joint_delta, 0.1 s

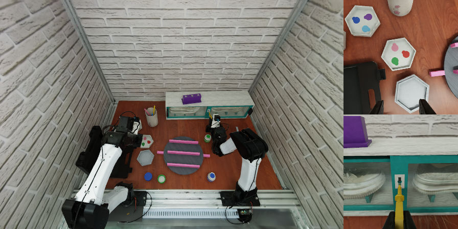R joints 17 115 36 77 15 1, 464 -210 105, 100 3 -6, 3 -100 0, 8. L joints -8 62 61 -58 1 1, 261 260 191, 49 -9 -87, -18 -98 0, 41. Camera -117 65 879, 63 0 -78, 0 -100 0

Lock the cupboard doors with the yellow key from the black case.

R496510516490495499492 L500500500500500500501
